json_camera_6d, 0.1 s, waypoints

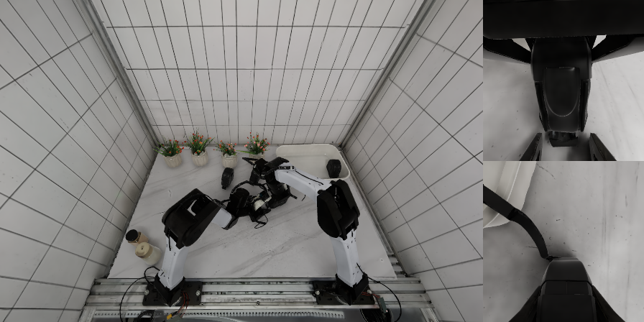R 185 163 832, 35 52 78, 38 68 -62, 45. L 115 216 844, 83 4 56, 37 71 -60, 42. Camera 796, 0 -65 -76
{"right": {"position": [0.185, 0.163, 0.832], "rotation": [0.856, -0.515, -0.039, 0.382, 0.681, -0.625], "gripper": 0.045}, "left": {"position": [0.115, 0.216, 0.844], "rotation": [0.422, -0.703, -0.573, 0.367, 0.710, -0.601], "gripper": 0.042}}

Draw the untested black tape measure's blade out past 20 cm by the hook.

{"right": {"position": [0.183, 0.163, 0.838], "rotation": [0.863, -0.504, -0.039, 0.380, 0.697, -0.608], "gripper": 0.030}, "left": {"position": [0.115, 0.217, 0.848], "rotation": [0.427, -0.713, -0.557, 0.383, 0.700, -0.603], "gripper": 0.010}}
